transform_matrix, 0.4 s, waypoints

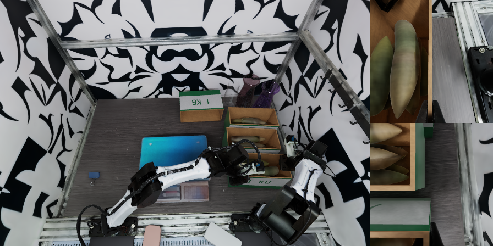R 230 -463 125, 44 -6 -89, -8 -100 3, 4. L 158 -275 139, -6 -70 -71, -100 8 0, 4. Camera -117 -9 959, 57 -1 -82, -3 -100 -1
right matrix: 0.893 -0.077 0.444 0.230 -0.056 -0.997 -0.060 -0.463 0.447 0.029 -0.894 0.125; gripper: 0.004
left matrix: -0.060 -0.997 -0.057 0.158 -0.712 0.083 -0.698 -0.275 0.700 -0.001 -0.714 0.139; gripper: 0.004

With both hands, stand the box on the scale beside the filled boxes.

right matrix: 0.901 -0.092 0.424 0.228 -0.081 -0.996 -0.043 -0.461 0.427 0.004 -0.904 0.118; gripper: 0.000
left matrix: -0.069 -0.995 -0.075 0.159 -0.722 0.101 -0.685 -0.273 0.689 0.007 -0.725 0.132; gripper: 0.000
